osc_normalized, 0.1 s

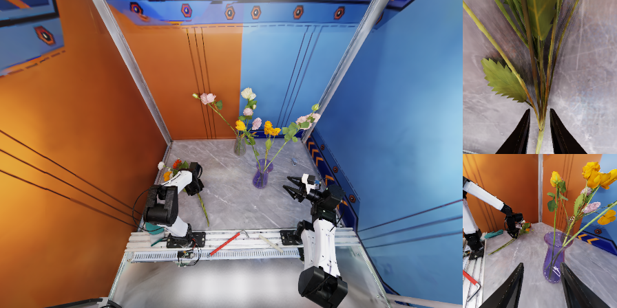R 198 -219 252, 57 82 -1, 82 -57 1, 55. L 264 283 25, 6 4 -100, 52 -85 -1, 29. Camera -133 59 878, 64 -1 -77, -2 -100 -1

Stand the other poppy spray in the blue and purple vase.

[0.000, 0.000, 0.000, 0.000, 0.000, 0.000, -0.19, 0.000, 0.000, 0.000, 0.000, 0.000, 0.000, 1.00]
